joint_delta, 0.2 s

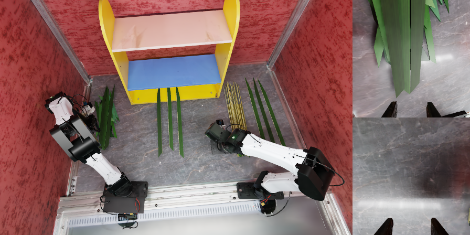R joints 53 76 47 -48 12 44, 185 -127 74, 31 4 -95, 11 -99 -1, 37. L joints 40 107 85 -79 13 35, 255 469 97, -1 -28 -96, 10 -96 28, 30. Camera -150 47 968, 48 3 -88, 1 -100 -2

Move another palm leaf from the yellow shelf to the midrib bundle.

R564579566491532590501 L500500500500500500501
